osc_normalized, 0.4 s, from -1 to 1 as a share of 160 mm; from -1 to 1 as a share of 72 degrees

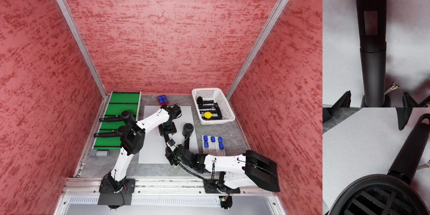R 185 -11 63, 54 53 -65, 70 -72 0, 73. L 296 9 83, -7 -4 -100, 22 -97 3, 58. Camera -119 57 893, 63 0 -78, 0 -100 1

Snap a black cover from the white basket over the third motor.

[0.003, 0.005, 0.008, 0.003, 0.000, -0.005, 0.15, -0.001, -0.006, -0.006, -0.005, 0.002, 0.001, -0.28]
